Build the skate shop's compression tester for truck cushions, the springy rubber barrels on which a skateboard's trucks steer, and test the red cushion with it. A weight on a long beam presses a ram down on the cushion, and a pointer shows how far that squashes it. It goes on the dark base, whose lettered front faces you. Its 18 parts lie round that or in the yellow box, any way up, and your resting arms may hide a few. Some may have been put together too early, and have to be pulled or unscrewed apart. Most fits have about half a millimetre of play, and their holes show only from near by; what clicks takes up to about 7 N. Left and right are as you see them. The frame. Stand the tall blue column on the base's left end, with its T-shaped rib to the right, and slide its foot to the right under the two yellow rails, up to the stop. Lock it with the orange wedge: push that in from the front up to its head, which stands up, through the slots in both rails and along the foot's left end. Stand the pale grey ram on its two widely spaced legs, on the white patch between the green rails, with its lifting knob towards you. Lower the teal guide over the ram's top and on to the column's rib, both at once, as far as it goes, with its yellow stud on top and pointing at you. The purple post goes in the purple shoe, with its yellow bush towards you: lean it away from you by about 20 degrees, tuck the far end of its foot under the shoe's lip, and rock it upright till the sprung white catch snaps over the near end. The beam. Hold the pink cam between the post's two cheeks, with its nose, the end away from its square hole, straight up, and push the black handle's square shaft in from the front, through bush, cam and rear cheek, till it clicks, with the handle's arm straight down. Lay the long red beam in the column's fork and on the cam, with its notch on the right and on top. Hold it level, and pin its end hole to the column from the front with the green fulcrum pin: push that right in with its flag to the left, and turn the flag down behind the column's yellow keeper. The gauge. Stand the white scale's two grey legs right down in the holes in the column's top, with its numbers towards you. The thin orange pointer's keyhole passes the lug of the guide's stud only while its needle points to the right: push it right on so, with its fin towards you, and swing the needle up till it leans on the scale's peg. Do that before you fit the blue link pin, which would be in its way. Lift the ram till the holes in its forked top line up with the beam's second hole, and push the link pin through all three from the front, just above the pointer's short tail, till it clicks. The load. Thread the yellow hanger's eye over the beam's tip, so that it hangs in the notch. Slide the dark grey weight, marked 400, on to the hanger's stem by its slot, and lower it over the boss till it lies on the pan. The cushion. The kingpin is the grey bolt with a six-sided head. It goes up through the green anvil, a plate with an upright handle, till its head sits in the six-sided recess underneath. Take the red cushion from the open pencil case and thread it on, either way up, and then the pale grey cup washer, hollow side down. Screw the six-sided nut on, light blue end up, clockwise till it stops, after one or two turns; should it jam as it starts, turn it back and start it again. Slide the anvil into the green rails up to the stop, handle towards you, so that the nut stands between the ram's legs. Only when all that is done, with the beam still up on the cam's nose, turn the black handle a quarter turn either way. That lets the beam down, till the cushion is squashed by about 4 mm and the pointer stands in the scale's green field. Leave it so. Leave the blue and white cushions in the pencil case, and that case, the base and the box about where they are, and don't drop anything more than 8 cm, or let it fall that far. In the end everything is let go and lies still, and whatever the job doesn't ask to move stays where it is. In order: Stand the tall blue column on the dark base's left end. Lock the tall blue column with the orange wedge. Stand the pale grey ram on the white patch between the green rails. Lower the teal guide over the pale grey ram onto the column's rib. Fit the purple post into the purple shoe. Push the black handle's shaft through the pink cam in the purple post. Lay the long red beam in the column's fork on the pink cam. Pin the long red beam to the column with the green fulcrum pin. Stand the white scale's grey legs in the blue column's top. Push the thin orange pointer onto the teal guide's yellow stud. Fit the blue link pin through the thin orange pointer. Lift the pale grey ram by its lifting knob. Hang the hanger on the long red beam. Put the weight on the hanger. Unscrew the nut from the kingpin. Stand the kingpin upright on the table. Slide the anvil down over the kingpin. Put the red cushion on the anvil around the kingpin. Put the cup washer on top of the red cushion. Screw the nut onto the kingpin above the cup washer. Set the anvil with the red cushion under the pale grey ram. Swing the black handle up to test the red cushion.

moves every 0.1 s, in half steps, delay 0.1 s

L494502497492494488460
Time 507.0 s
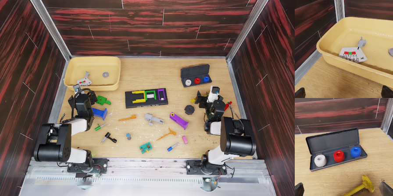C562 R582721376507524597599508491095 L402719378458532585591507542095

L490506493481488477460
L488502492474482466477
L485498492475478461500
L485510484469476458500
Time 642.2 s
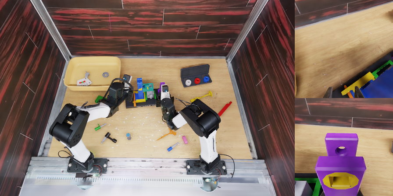C562 R520730386491523597600501509026 L474722388539547579590502456028

R501514504496500498516
R501514504496500498514
R501506504
R501504504
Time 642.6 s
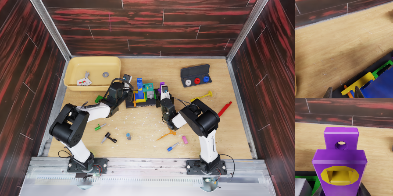C562 R520732386491524597600501509040 L474722388539547579590502456028

R501504504
R501504504
R500504503
R499502501
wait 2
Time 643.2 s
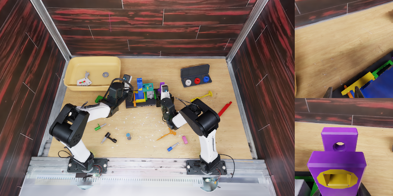C562 R520732386491525596600500509040 L474722388539547579590502456028

hold
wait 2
R501496483 L473488497494494503500
R503492465 L445476493486488505500
R505490452 L428466490483484508500
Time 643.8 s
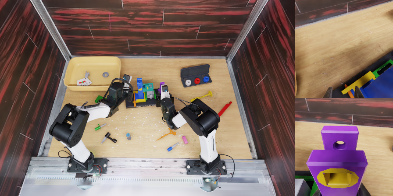C562 R520733386491526596600500509040 L472723388537549579590502457028

R490480439496496498500 L421452488481484506500
R472464434496492498500 L423452487480484508500
R466466433493492495500 L427466483476484509500
R462478429486490491489 L426472479474484510500
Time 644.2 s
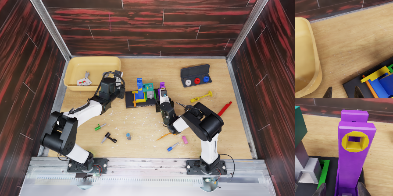C562 R518733378488529595599498513040 L461716388529554579593502464028

R462496426479490486489 L425474474473484509500
R462502423475488485494 L422472474473484509500
R459500426474488483500 L447480478480490508500
R455498430472486482500 L475488479487496504500
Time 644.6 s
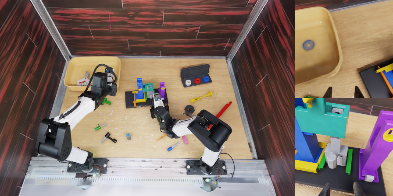C562 R508730366479539590597496524030 L448711387518564574597503474028

R456492437475488482500 L494498481491500502500
R456494434475486482500 L498496486
R456498432474486481500 L500490492
R460498439475486482500 L500486494
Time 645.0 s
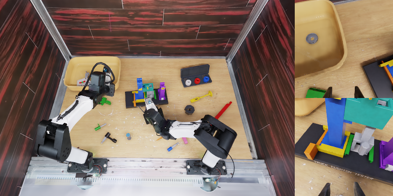C562 R498729357474551582593492535030 L446712385516568571597503475028

R454494439475484482500 L500486497
R453494437472482482500 L501486499
R456496440474484483500 L503490500
R453504437472482482500 L503494503
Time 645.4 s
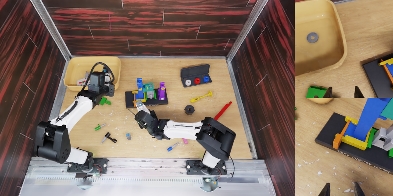C562 R489728350471561574590489543030 L445711384516569571597503475028

R452518436468480477500 L503496503
R460522442471482478500
R457520439471480478500
R455518436470478476500
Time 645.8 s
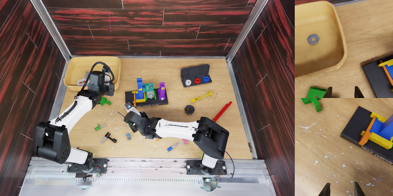C562 R477726342468572562583490555030 L446710385516568572597503475028

R457516442473480479500
R452518439473480479500
R455522436471478478500
R457522442473480479500
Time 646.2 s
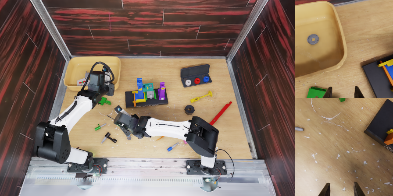C562 R469727335468580551577491563030 L446710385516568572597503475028

R457524439473478479500
R460526439471478478500
R460524439473478479500
R479520451481484482500
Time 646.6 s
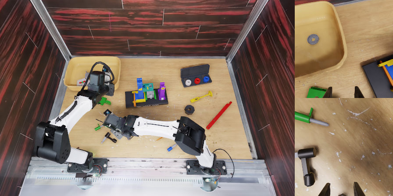C562 R458729329469588537570495571030 L446710385516568572597503475028

R491520454484486482500
R492518459485486484500
R485516463486486485500
R487516466488486487500
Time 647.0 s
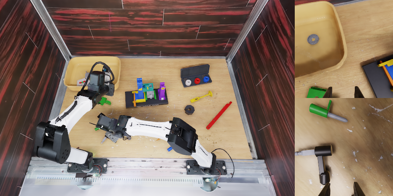C562 R452732323472592526565498576030 L446710385516568572597503475028

R494516467491488487500
R497512470492490488500
R497512473492490488500
R495510474492490491500
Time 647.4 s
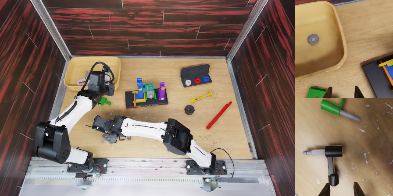C562 R448733321474594521562499579030 L446710385516568572597503475028

R497510476493490490500
R500510476493492490500
R502508479495492491500
R508508482496494493500
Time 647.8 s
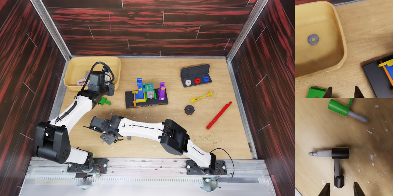C562 R446734319475595518560501580030 L446710385516568572597503475028

R511506485498494491500
R509506486499496493500
R508506488499496493500
R508506488500496494500
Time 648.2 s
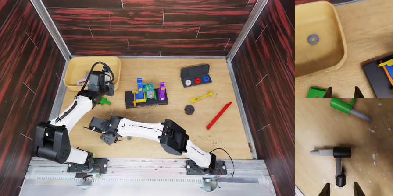C562 R446734319476596517559501580030 L446710385516568572597503475028

R506504489499496496500
R505504493
R503502497
hold
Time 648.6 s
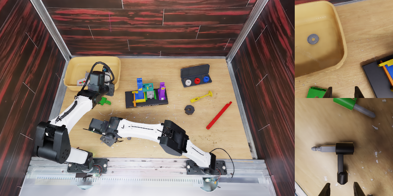C562 R447734317477596516558500581030 L446710385516568572597503475028

hold
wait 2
R494520503
R490536504500498500500
R487546504
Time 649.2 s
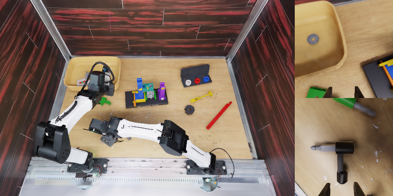C562 R447735317478596516558500582030 L446710385516568572597503475028

R490538504
R491532502
R493526504
R493526504
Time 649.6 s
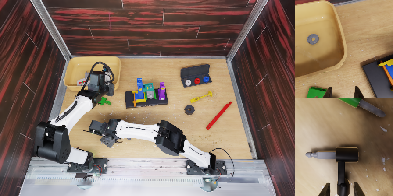C562 R446741317478596516557500582030 L446710385516568572597503475028

R494528505
R496528504
R497528506
R497526506
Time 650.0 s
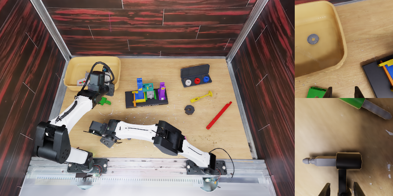C562 R445744318478596516557500582030 L446710385516568572597503475028

R497522506
R500516506
R501512504
R501508504
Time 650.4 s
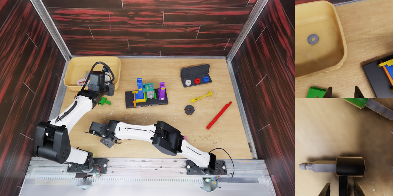C562 R444746318478596516557500582030 L446710385516568572597503475028

R501508504
R503508503
R503508503
R501506501
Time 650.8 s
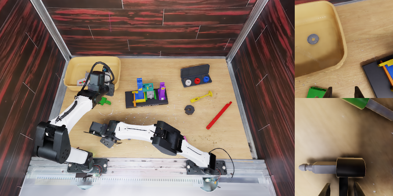C562 R444746318477596516557500582030 L446710385516568572597503475028

hold
hold
hold
hold
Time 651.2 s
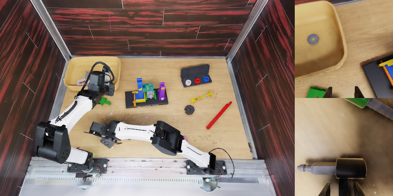C562 R444747318477596516557500582030 L446710385516568572597503475028

R500500500499500499471
R500500500499500499471
R500498500499500499489
R500498500501500499490
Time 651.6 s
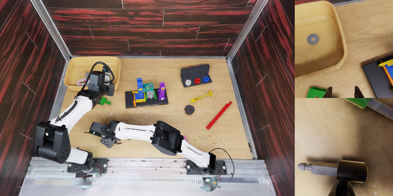C562 R444747318477596516557500582012 L446710385516568572597503475028

R500498500501500499490
R500498500500500500490
hold
R501472501 L464472508497492497500
R500444500 L430444518496484496500
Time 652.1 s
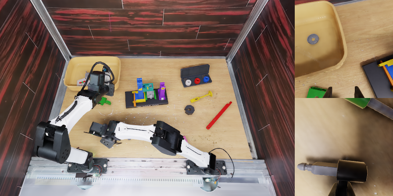C562 R444747318478596515557500582012 L445710385516568571597503475028

R502424511509498498490 L434446517496486496500
R503412524517496498490 L462468505497492497500
R517420545533494491490 L493504487492500500500
R530430562543492485490 L502512482492502500500
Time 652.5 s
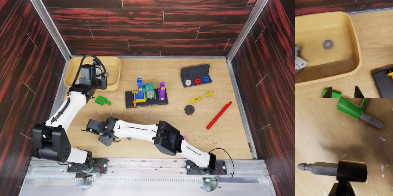C562 R443739319478596517556499583012 L436701389511566574599501484028

R534434575552490482490 L502508487494502500500
R529428582557488485490 L502504490
R525424589561488487490 L502502493
R524418594563488488490 L500500494
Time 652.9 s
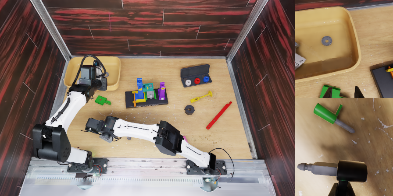C562 R447735327486592536548475584012 L436703388512569572599500483028

R526416596565488491490 L500498497
R523410596565488494490
R519406597567488496490
R512404595568488497490
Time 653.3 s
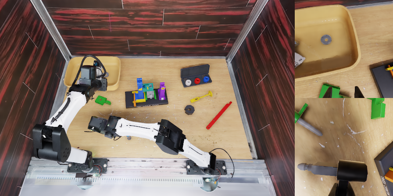C562 R451732339491582556536450579012 L437703387512569571598500483028

R512406595569488499490
R512408592569488499490
R510404594569488501490
R506398595571488503490
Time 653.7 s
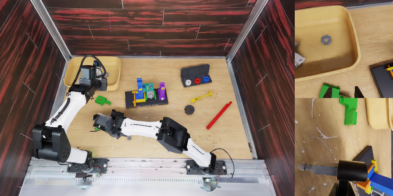C562 R455731350491566575523428566012 L437703387512569571598500483028

R505394594571488506490
R503388592571488506490
R505386588572490507490
R505380585572490507490
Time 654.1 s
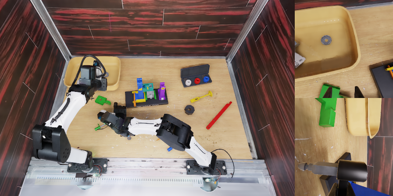C562 R457730362487546588510412547012 L437703387512569571598500483028

R507380578569490510490
R507390567562492508490
R508412556553492508490
R504438531538494506490
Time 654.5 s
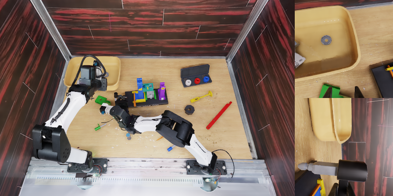C562 R459720374482521596506403522012 L437703387512569571598500482028

R503450521531494507490
R502450517528494507490
R503454519527494508490
R509460519524494508490
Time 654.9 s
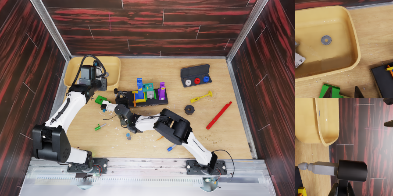C562 R459716378479509597503400509012 L437703387512569571598500482028

R512462519522496507490
R509462516521494508490
R508462514521494508490
R505466509518496508490
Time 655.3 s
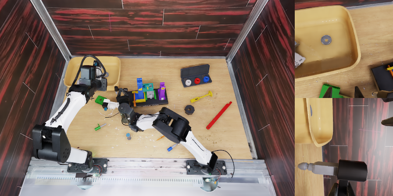C562 R460715382477502597501400502012 L437703387512569571598500482028

R506468503514496509490
R504468499509498510490
R504468499508498512490
R507470499508498512490
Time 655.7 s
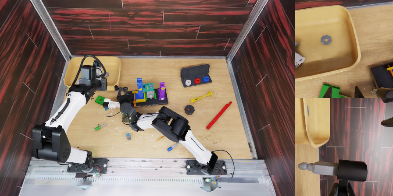C562 R460715383476499597499400499012 L437703387512569571598500482028

R507470499508498512490
R507472499507500510490
R506476500505500509490
R503478500504500507490
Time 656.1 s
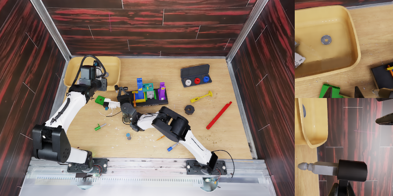C562 R460713383475496597502400497012 L437703387512569571598500482028

R501484499
R501488499
R501490499
R500490500
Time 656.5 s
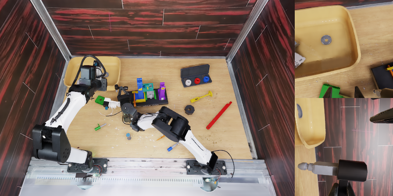C562 R460712383475495597504400496012 L437703387512569571598500482028

R500488500
R500488500
R500488500
R500492500
hold
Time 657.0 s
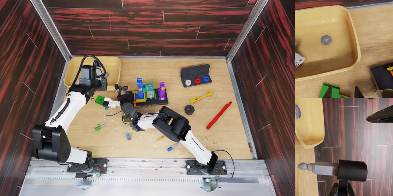C562 R460711382476494597505400495012 L437703387512569571598500482028

hold
R499504501
R500504500
R500504500
R500504500
R500504500
hold
L503500497490488493512
L506498495482476484512
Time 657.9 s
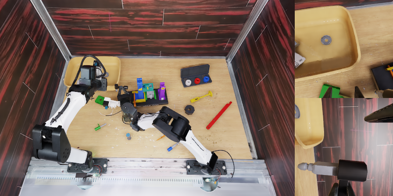C562 R460711382476494597505400495012 L437703387513569571598500483031

L510496493474466478507
L507496496471458475500
L503504492466454475500
L499514484460452474500
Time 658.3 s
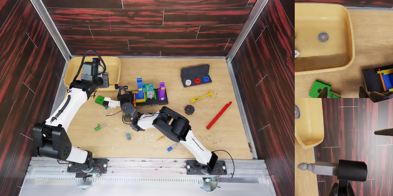C562 R460711382476494597505400495012 L439700387512572568599491492040

L498514483460452474500
L499514482460450474500
L499514479460452474500
L501512477459452476500
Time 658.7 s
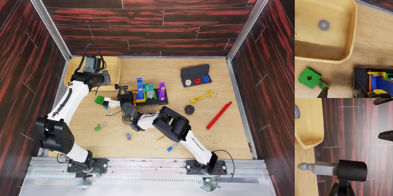C562 R460711382476494597505400495012 L441699387510581559596476517040

L502512476459452476500
L505514476457452474500
L507516472456454473500
L508516471456454473500
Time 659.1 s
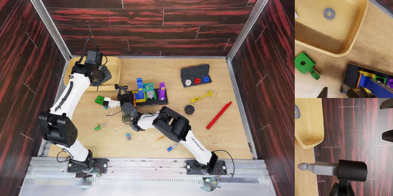C562 R460711382476494597505400495012 L442697387509587549586469541040

L507514469456454473500
L508514471456454473500
L507514469456452473500
L505514471454452471500
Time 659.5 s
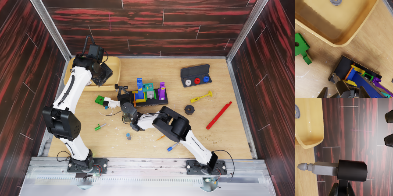C562 R460711382476494597505400495012 L445696386513592538571465560040

L501514469453452473500
L503514470453452473500
L504516469453452473500
L506516468453452473500
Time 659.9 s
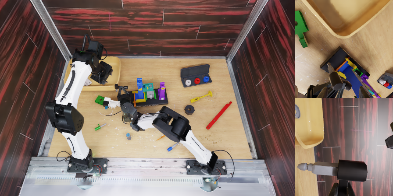C562 R461711382475494597505400495012 L446696385519594529555466576040

L506516468453452473500
L507514469453452473500
L508514471453452473500
L510514472453452473500
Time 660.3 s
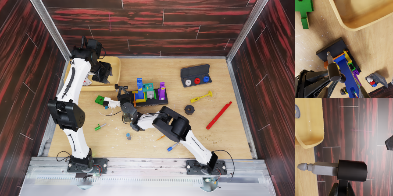C562 R461711382476494597505400495012 L448696383528594518531473591040

L511514474452452471500
L512514475452452471500
L508514476460464480500
L504512478469476487500
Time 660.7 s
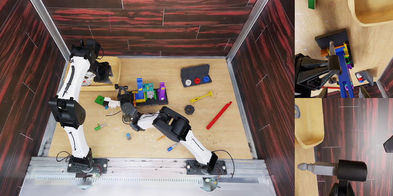C562 R461711382476494597505400495012 L450696382537592512511483598040

L501510480476486492500
L498510483480490496500
L495512483482492498500
L494512484482492498500
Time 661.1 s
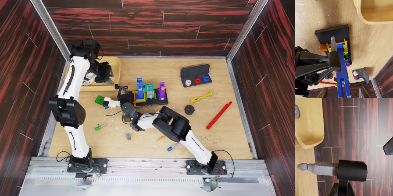C562 R461711382476494597505400495012 L452696382541591510503488599040

L493512487483494499500
L495510488487496501500
L498504491493498501500
L499500493
